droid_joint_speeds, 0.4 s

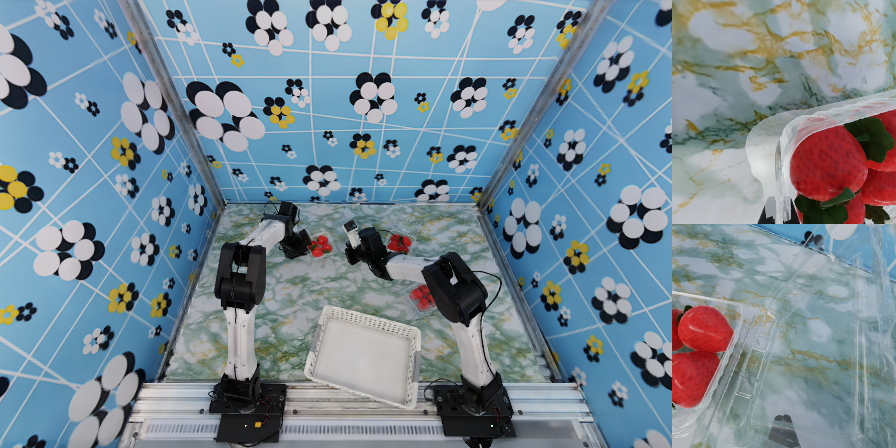R joints 34 127 77 17 0 -1, 486 25 57, 69 47 -54, 57 -82 2, 0. L joints -9 124 94 -44 20 -34, 460 178 46, 19 -37 -91, 33 -84 42, 6. Camera -108 68 900, 64 0 -77, 1 -100 0

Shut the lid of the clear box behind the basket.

[0.16, 0.05, 0.32, -0.30, 0.13, 0.07, 1.00, 0.00, -0.02, -0.01, 0.00, -0.01, -0.01, 0.69]
